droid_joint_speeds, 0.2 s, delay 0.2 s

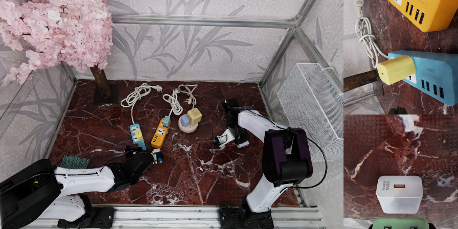R joints 8 101 64 -49 26 -102, 328 -334 69, 12 -42 -90, 95 32 -2, 41. L joints -55 80 24 9 -48 52, 266 135 91, 87 4 -49, -49 -2 -87, 0. Camera -94 1 854, 57 -2 -82, 0 -100 2

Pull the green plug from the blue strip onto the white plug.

[-0.01, 0.04, -0.11, 0.18, 0.00, -0.01, 0.71, 0.00, 0.00, 0.00, 0.00, 0.00, 0.00, 1.00]
